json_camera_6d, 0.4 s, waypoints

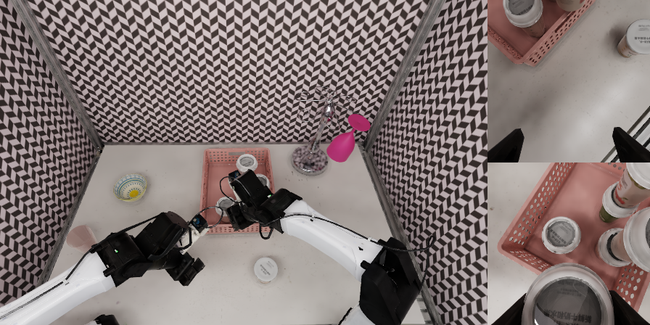R -3 142 827, -29 17 94, 85 -40 33, 72. L -142 243 742, 34 27 90, 71 56 -43, 85. Camera 884, 1 -65 -76
{"right": {"position": [-0.003, 0.142, 0.827], "rotation": [-0.433, -0.901, 0.029, 0.854, -0.400, 0.333], "gripper": 0.072}, "left": {"position": [-0.142, 0.243, 0.742], "rotation": [0.620, -0.785, 0.002, 0.707, 0.558, -0.434], "gripper": 0.085}}

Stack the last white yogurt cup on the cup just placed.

{"right": {"position": [-0.023, 0.125, 0.826], "rotation": [-0.407, -0.913, -0.021, 0.858, -0.390, 0.334], "gripper": 0.068}, "left": {"position": [-0.138, 0.263, 0.726], "rotation": [0.655, -0.756, -0.006, 0.662, 0.577, -0.478], "gripper": 0.086}}
